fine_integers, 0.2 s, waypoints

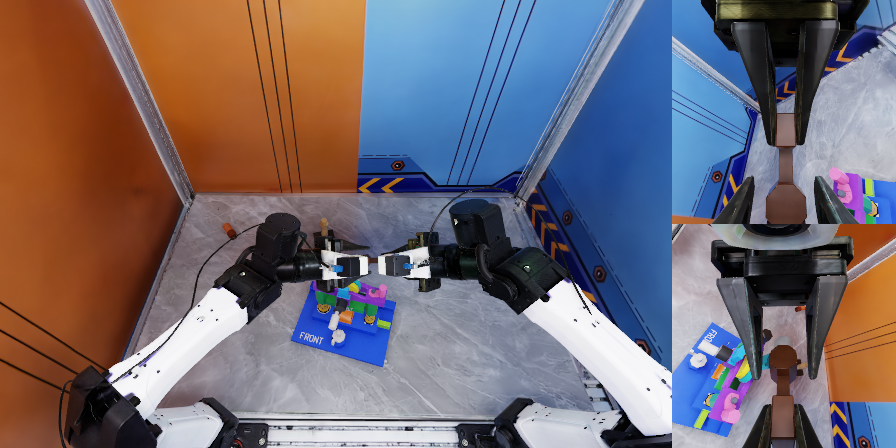R 248 -45 326, 37 78 -50, 78 3 63, 14. L 258 3 313, 27 -93 -26, -77 -4 -64, 45. Camera -135 49 872, 66 1 -75, 1 -100 -1
24842,-4459,32569,-14698,-21449,-14759,1350,25760,341,31332,12088,-19023,16577,4510

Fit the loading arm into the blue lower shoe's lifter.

24842,-4460,32567,-14866,-21372,-14818,0,24454,3369,31855,12072,-19045,16661,4550
